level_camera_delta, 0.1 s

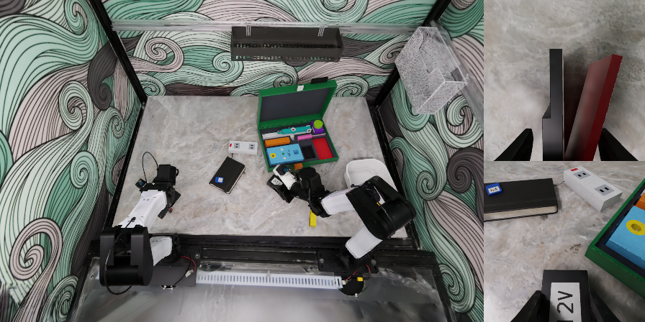R 128 924 441, -63 55 55, 65 -2 76, 44. L -311 931 355, -33 92 20, 52 0 85, 61. Camera 956, -1 86 51, 100 1 0

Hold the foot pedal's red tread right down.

R503514495495500496488 L500501499500500500499
